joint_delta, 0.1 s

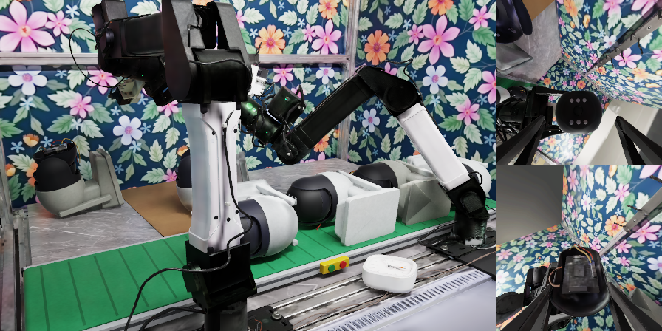R joints 49 127 83 81 9 42, 418 110 343, 65 48 59, 75 -27 -60, 73. L joints 6 93 90 -23 63 -105, 434 193 360, 49 -85 -21, 62 16 77, 96. Camera -436 544 411, 81 -51 -27, -53 -85 1

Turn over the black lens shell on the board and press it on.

R500497501501498497494 L494502496502518486501
